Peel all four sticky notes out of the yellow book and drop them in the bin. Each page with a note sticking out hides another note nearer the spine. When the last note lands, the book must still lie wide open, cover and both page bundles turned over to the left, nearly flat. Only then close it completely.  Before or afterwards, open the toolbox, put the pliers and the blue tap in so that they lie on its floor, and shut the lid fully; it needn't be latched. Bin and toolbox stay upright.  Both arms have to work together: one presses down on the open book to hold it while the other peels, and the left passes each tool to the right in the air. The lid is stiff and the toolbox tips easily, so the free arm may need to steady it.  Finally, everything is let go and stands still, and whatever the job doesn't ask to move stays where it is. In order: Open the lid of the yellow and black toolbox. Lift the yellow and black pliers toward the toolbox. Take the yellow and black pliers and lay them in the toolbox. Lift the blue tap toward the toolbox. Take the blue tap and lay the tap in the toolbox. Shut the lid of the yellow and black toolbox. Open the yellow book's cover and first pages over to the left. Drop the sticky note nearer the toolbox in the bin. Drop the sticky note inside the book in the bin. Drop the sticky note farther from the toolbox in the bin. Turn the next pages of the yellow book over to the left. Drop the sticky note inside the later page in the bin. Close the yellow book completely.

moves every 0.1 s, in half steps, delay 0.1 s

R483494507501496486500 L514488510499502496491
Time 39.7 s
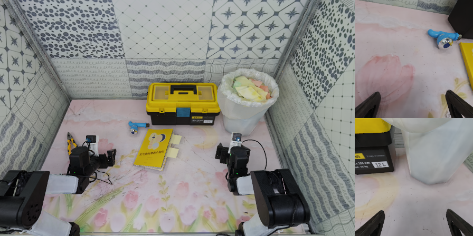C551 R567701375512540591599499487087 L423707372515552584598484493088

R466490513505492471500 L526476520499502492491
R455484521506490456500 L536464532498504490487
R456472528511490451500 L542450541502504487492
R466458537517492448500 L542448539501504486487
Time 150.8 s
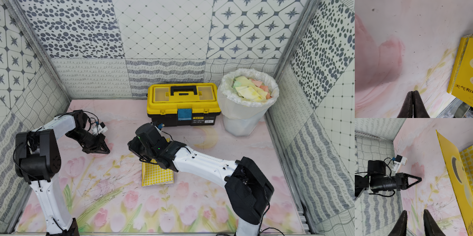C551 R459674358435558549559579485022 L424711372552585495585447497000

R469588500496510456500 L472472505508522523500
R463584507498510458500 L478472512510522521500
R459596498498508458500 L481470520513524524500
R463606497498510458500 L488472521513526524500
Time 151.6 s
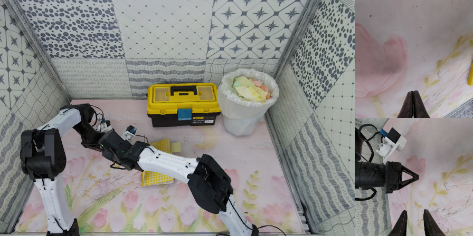C551 R439685357449570550574565485022 L422709371531594486591467476000

R527586501500510467505 L484474521511516516500
R574552503499510472505 L483476519510508508500
R607522506500510476500 L483474519509504504500
R592498511503508483500 L486474523511502502500
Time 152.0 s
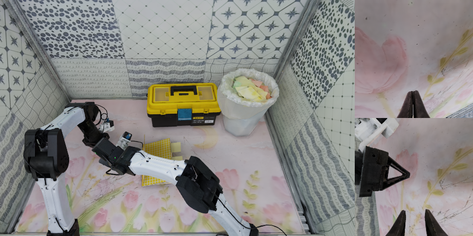C551 R439694354456575549580557484026 L422708371522596484591474468000

R592486522503506493500 L488474523510500500500
R592498524499502496500 L488474523512500500500
R606522521495500495500 L492478520510500498500
R576524516495500495500 L494486511506500499500
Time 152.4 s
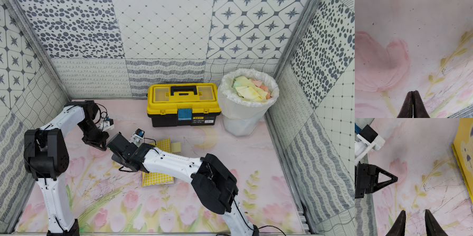C551 R452690357458576550580557481026 L421707373521597486591476466000

R570524515494496501500 L495488507
R570522517493494505500 L495492505
R586528516489492508500 L496494501
R571522519493494505500 L498494500
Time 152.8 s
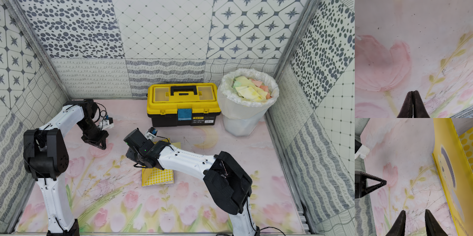C551 R464692359455577546578558479026 L421706374521597488591476466000

R568514518494492509500 L500494500
R567512512494488513500 L502494502
R583514509491486516500 L502494502
R567512510494490511500 L502494502
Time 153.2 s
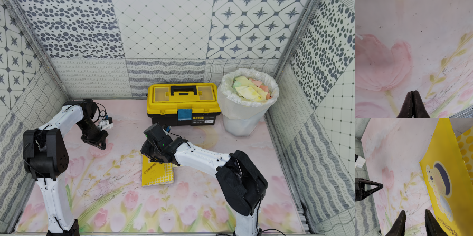C551 R475692363448575542574564478026 L420706374521597488591476466000

R565510510494488513500 L502494502
R564512504495486515500 L502494502
R580516503492484520500 L502494502
R566516506494488513500 L502494502
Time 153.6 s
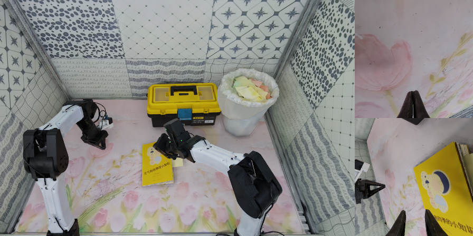C551 R487691367440570538568570478026 L420706374521597488591476466000

R562518503497486517500 L502496502
R559522499497482519500
R571528497496480521500
R564524502495486517500
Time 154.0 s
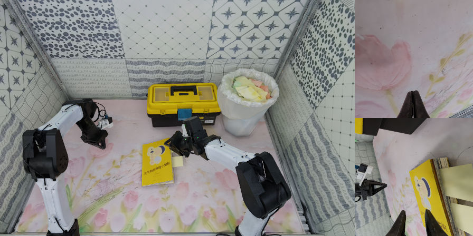C551 R498692370432565535561576479026 L420705374521597488591476466000

R548524495497484517500
R535530489499484514500
R532540488496486513500
R535546489494490509500
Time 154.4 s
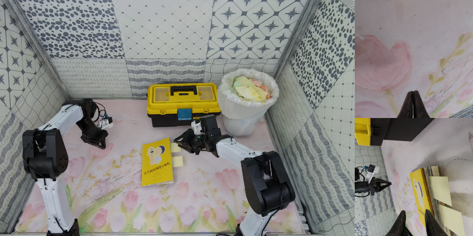C551 R507691373424557532554582482026 L420705374521597488591476466000

R529548491493490507500
R522552488491492504500
R520554486491492504500
R519554484488494502500
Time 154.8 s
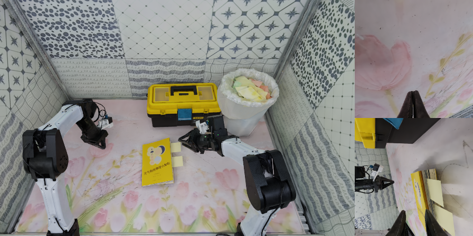C551 R511692374421552531550585485026 L420705374521597488591476466000

R522554486488494502500
R522554488488494502500
R517552485488496500500
R511548484488496500500
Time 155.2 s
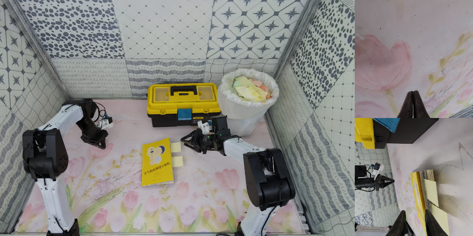C551 R513693374419550530548587486026 L420705374521597488591476466000

R507544482489498498500
R507546482489498498500
R507546484489498496500
R507546484487498496500
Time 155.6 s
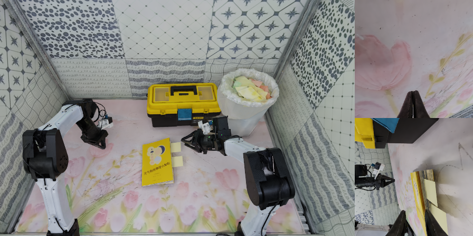C551 R514693374418549529547587487026 L420705374521597488591476466000

R508542486489500496500
R506530489491500498500
R502514491
hold
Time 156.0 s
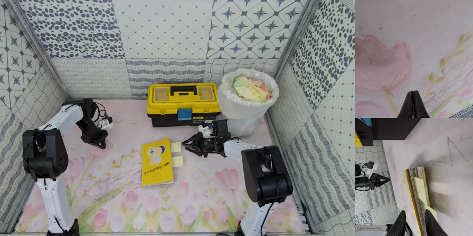C551 R514698372418551527549586483026 L420705374521597488591476466000

hold
hold
R504486489498502498500 L528504487500490492500
R506472479497504496500 L554506474499480484500
R509462472497506496500 L567508465498476480500
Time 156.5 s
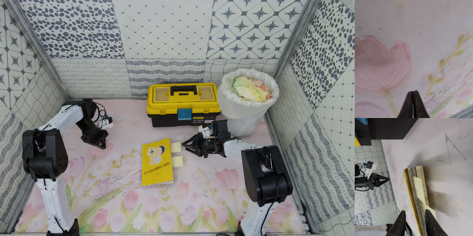C551 R515699372419552526549585482026 L421706373523597489591475468000

R500454465502506502500 L582506468498472478500
R487454462505508505500 L587508474500468476500
R483466464505508507500 L581510475500468476500
R472482471508508511496 L581510475499466474500
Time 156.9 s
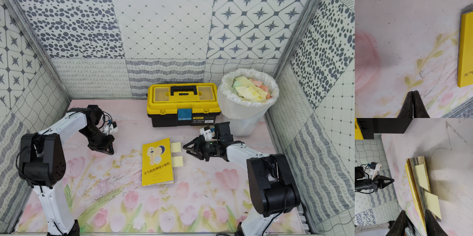C551 R515695365419552526548585479026 L433706366533594490591465479000

R470492483513508514500 L580508479501466473500
R472498489515508514500 L578508481501468475500
R478486504516508511500 L557506491501476482500
R482480514518508511500 L549504499501478484500
